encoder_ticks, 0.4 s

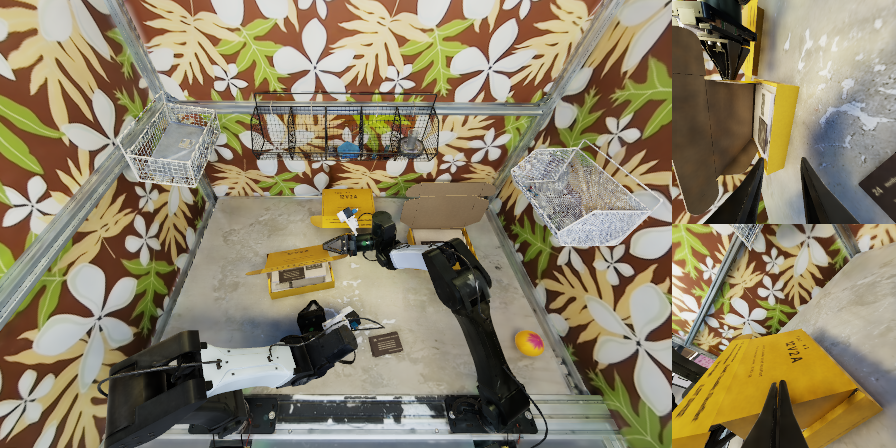R joints 28 141 89 44 -68 41, 424 90 111, -9 99 -6, 66 2 -75, 0. L joints -66 82 28 -4 -55 25, 235 120 80, 87 6 -49, -47 -24 -85, 38. Camera -50 64 802, 63 0 -77, 0 -100 0
2363,3658,3058,2553,1278,2512,0,1301,2980,2367,1997,1425,2330,38

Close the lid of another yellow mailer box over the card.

2379,3597,2994,2308,1316,2275,0,1247,3152,2451,1949,1277,2269,42
